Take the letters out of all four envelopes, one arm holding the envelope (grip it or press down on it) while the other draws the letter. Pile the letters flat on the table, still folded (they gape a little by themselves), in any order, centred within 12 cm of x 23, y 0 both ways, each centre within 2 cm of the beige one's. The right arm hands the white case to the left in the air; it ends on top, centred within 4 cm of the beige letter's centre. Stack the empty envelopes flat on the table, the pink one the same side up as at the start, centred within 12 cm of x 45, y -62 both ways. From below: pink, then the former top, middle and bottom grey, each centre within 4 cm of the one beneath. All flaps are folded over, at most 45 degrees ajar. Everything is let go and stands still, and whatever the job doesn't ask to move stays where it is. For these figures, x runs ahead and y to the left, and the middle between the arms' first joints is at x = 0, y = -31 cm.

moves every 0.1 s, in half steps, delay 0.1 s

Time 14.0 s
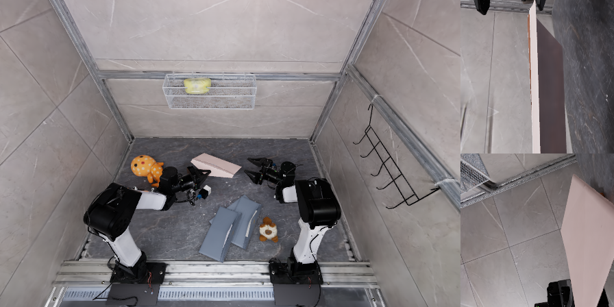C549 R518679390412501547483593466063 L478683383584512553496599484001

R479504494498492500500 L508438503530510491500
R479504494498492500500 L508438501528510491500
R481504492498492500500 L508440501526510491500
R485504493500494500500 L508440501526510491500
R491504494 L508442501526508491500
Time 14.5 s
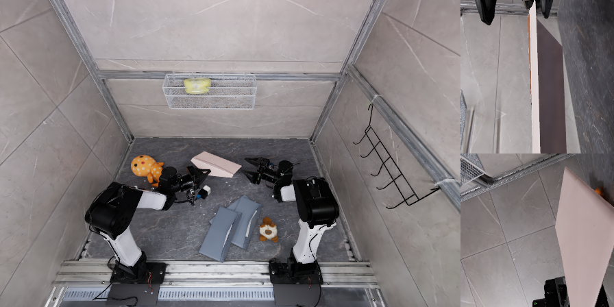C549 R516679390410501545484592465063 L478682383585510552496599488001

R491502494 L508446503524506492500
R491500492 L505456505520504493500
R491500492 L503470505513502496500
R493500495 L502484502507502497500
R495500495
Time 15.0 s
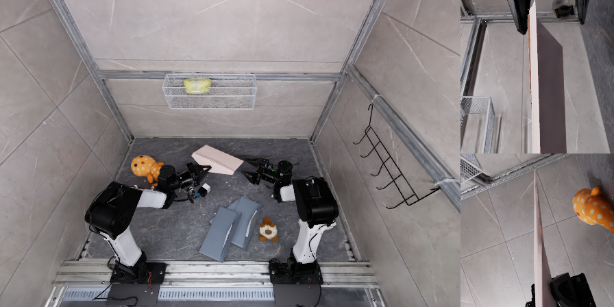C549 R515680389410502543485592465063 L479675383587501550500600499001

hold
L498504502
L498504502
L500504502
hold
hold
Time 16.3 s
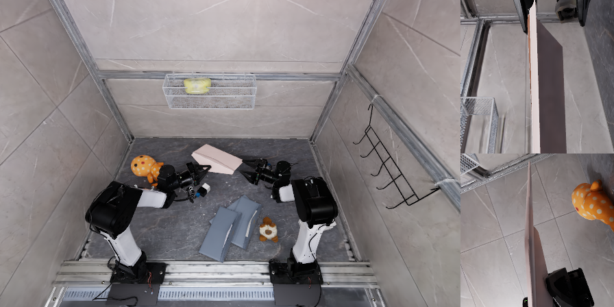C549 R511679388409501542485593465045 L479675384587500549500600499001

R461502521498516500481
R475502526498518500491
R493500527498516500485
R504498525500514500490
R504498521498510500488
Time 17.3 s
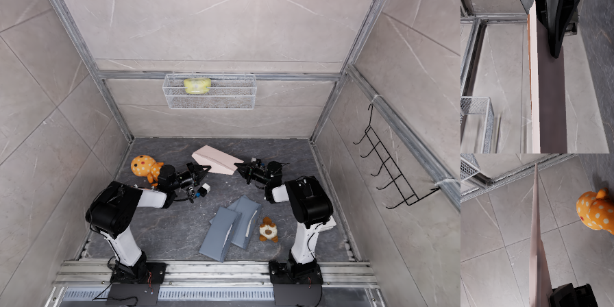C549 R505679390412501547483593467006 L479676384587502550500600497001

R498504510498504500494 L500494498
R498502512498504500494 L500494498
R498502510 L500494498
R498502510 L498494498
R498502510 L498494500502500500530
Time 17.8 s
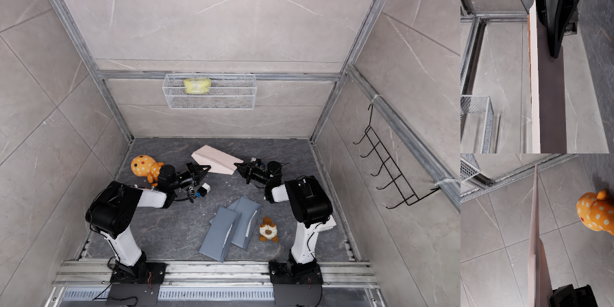C549 R505679391412501547483593467004 L478676384587502550500600497001

R500502510 L500494498502500500530
R501502508 L500496498502500500520
R505500507 L500496498
R503498505
R504498503
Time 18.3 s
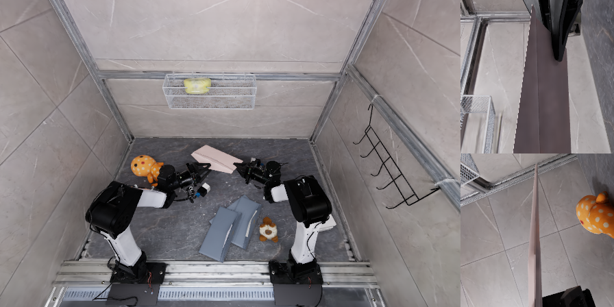C549 R504680391413502548483592466004 L478675384587501550500600498029

R504494503507500495496 L488496479500502500500
R504490503514500492496 L477494459500506500500
R504482503527500485496 L465490435498512502500
R506474503536500480496 L457490423495516503500
R506474501532500483496 L470500442493514503500
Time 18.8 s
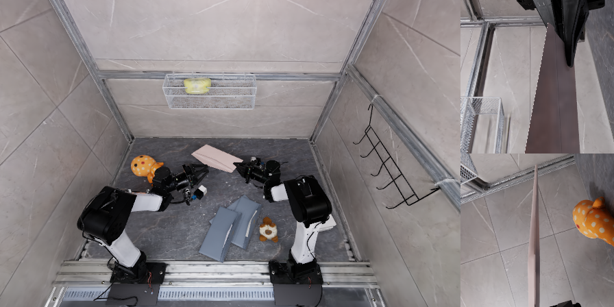C549 R504681392413503549488595472004 L474670377588499548501600501029

R506464499538500483496 L485502463489512504500
R505456497544498480496 L495506481484508507500
R505450497551498477496 L494500491480504509500
R505446497555498476496 L494484497482502509500
R503450494556498474496 L495476503482502507500
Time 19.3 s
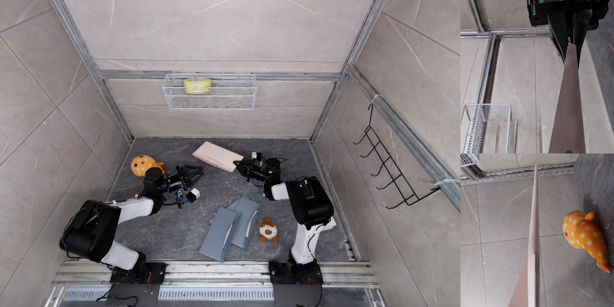C549 R504677393413504549501600494004 L471664373590501544499600499029

R503452492556498474496 L495482503480502509500
R502454490556498472496 L497492506478502510500
R502454488556498472496 L499496508478502510500
R500454488558500472496 L507508520480502509500
R499454486558500474496 L515520531480502509500
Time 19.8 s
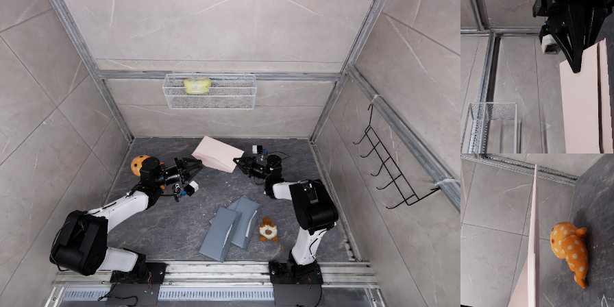C549 R504672392413504549518595524004 L471656375590506544497600494029

R497456485556500474496 L521532540480502509500
R493456480556498474496 L526540547478502510500
R493460482549498477496 L523540541480500509500
R495464483542498481496 L520534532484500507500
R498476489520498491496 L513536519489500506500
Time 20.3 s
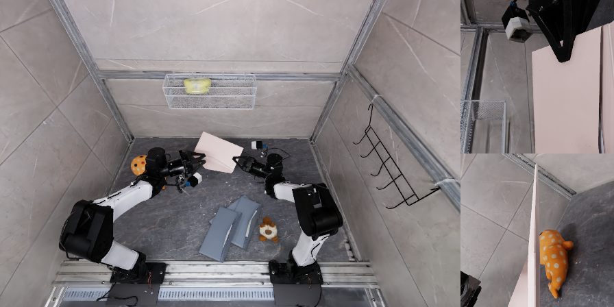C549 R504668391413503550531581549004 L475657383589511543494599488029

R501484494504500501496 L508538514491500504500
R502492498484500511496 L506544509495500503500
R506496503470500521496 L507548507498500500500
R507504505458500527496 L507550507500500498500
R509510508454500530496 L506556503500500498500
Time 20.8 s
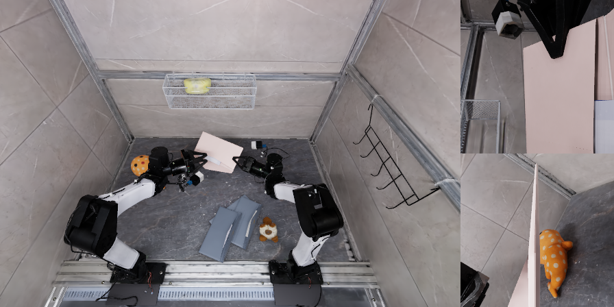C549 R504668391413504550527587542004 L475660385589511544494599489029

R507516507451498532496 L508562503502500498500
R507514505451498532496 L506564503503500496500
R509512506451500534496 L507574505505500495500
R508512501453498534496 L507580505507500493500
R506506499467498526496 L506560503505500493500
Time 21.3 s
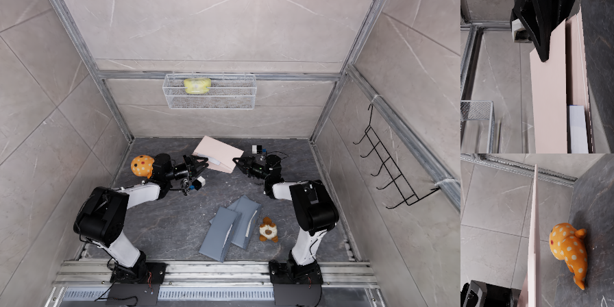C549 R504673393413504550513598515004 L476669386589507544495600493029

R507504495474498522496 L504552499507500493500
R507500493479498516496 L504540499509500494500
R507502493483496513496 L504542499507500495500
R507504493488496510496 L505542497
R507504493493496507496 L503532494
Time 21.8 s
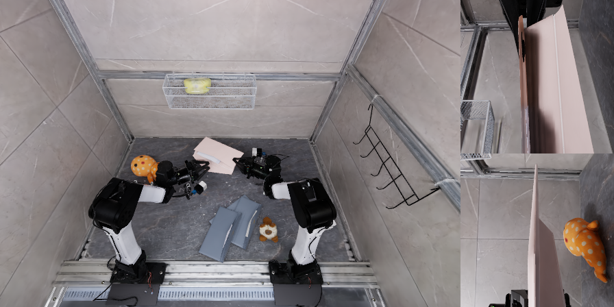C549 R504674394413503550502600498004 L476677387590501544499600500029

R506502491 L503524492
R506500491 L503526494492502499500
R506500491 L503524494490502500500
R504502491 L503520494488502500500
R501506492 L501516494487500502500
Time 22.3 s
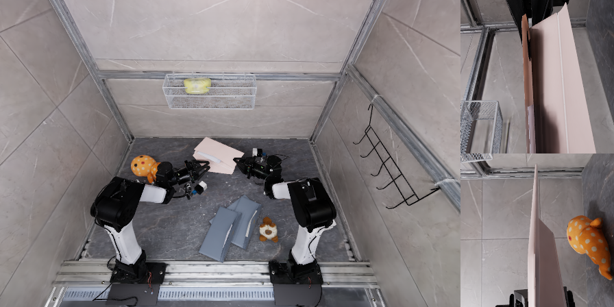C549 R504674393413502549500600497004 L476675387590498544500600503029

R501506494 L501510494489500502500
R500504498 L503504494489500502500
L503498494492502501500
L503500494492502501500
L503504496492502501500
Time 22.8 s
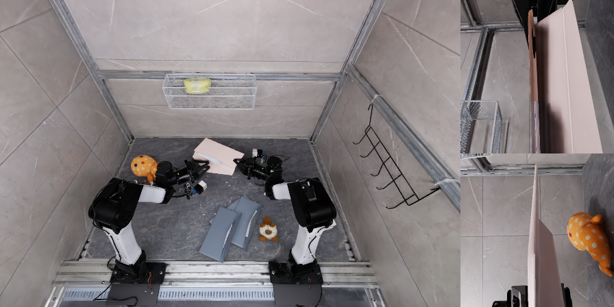C549 R504674392412502548500600497004 L476674386590499544500600502029

L502506498492500501500
L502506498492500501500
L502506498494500501500
L502504498494500501500
L502504498
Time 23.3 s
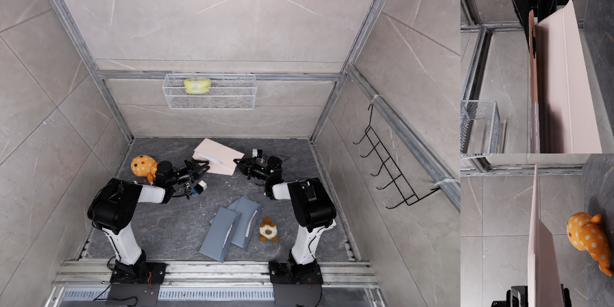C549 R504675392412502548500600497004 L476674386590500544500600500029

L502504498
hold
hold
hold
hold
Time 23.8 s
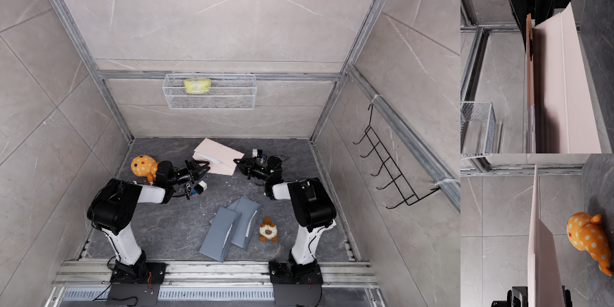C549 R504675392412502548500600497004 L477675386590501544500600498029

L499502506
L496504511
L498506524
L500512535
L507520538
L511528539494502501500
L511524530493502503500
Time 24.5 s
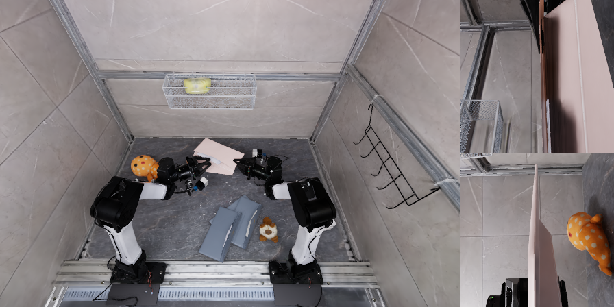C549 R504675392412502548500600497004 L478673391590499544501600501029

L508520524493500503500
L504518513493500503500
L500520510493500503500
L499522508494500501484
L499520508496500501484
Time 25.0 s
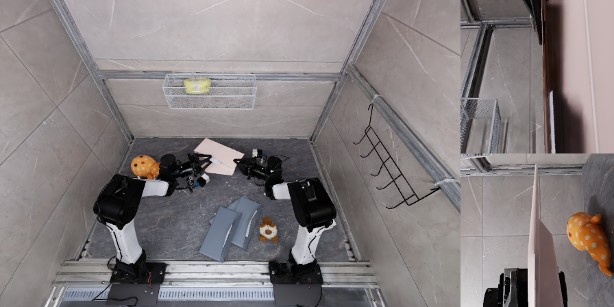C549 R504675392412502548500600497004 L479672394590500544500600500026

L499520506496500501491
L499520506
L499520506
L499520506
L499514504498500502491
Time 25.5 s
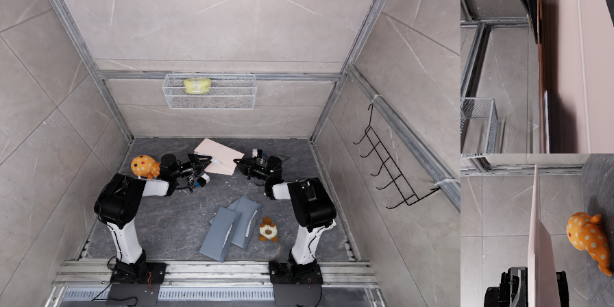C549 R504675392412502548500600497004 L479674394590501544500600498014

L500506502500500500491
hold
hold
hold
hold
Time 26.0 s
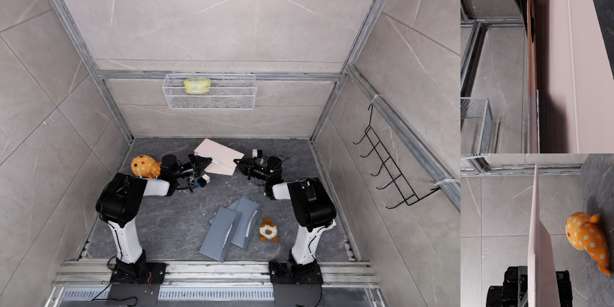C549 R505675392412502548500600496004 L479675394590501544500600498001

L500498498500500500496
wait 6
L494498489
L488498479
L474496453
L462492430
R500496500 L468492443
R500496502 L468490441500502500499
R500496502 L465490437500502502499
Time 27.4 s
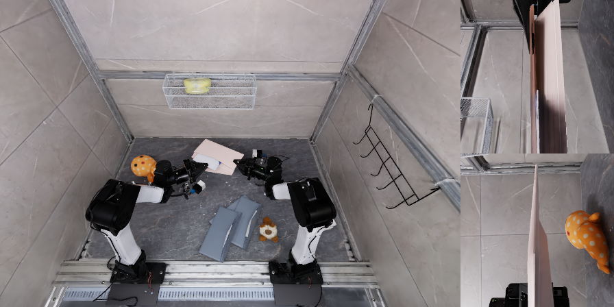C549 R504675392412502548500600496004 L474675385590502544499600496001

L462490428
L464490432497502504499
L472496444495502505499
L475504451493502507499
L479512458491502506499
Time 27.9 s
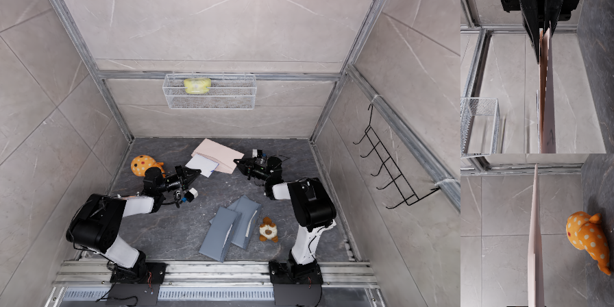C549 R504675392412502548500600497004 L468671375590503544499600496001

L483516462491502506499
L487518469491502504499
L489516473491502504499
L488514475493502505499
L489512473493502505499
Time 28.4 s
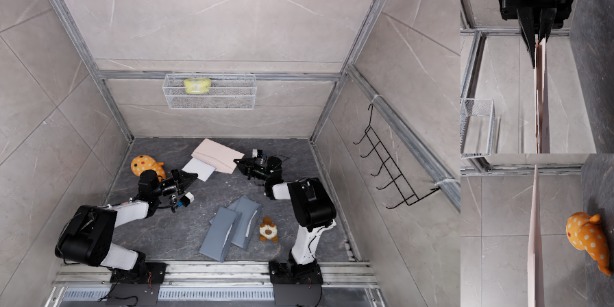C549 R505675392412502548500600497004 L466672370590506544497600492001

L487512473495502505499
L489514473495502503499
L491514480495502503499
L495514485
L498510489
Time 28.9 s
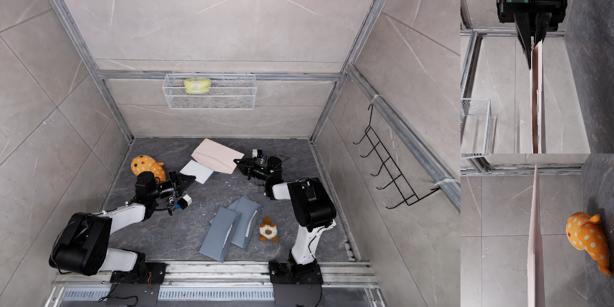C549 R505675392412502548500600497004 L464672367589508544496599490001

L498508489
L498508489
L498506491
L499506494
L498502498
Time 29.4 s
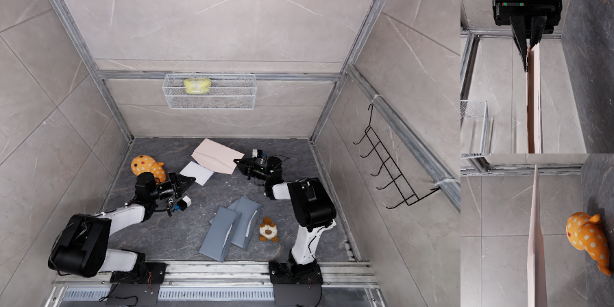C549 R505675392412502548500600497004 L464673366590509543495599489001

hold
hold
hold
hold
L494506497496496501499
L489510494491494502499
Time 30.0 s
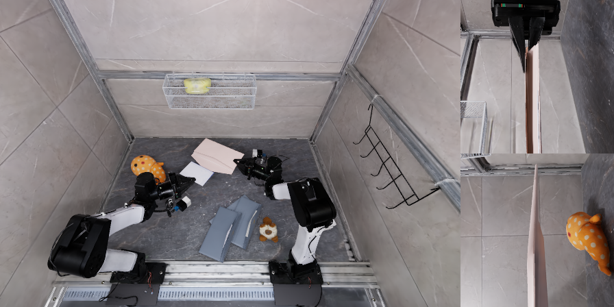C549 R504675392412502548500600497004 L464673366590510543495599489001

L474522487483484505499
L462534485475478505499
L450548483466470508499
L444558482460466509499
L442564481455462510499
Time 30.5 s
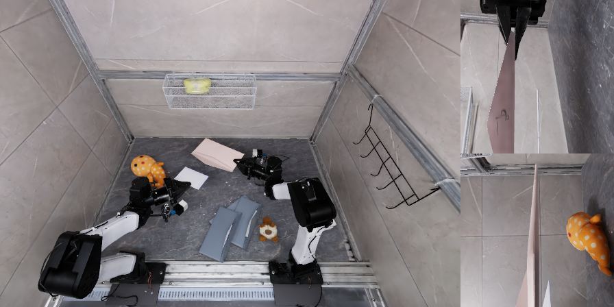C549 R504675392412502548500600497004 L457677361584517551493597478001

L441568479451462511499
L439572477449462511499
L438574474447462511499
L440580471447462511499
L441580469447462511499
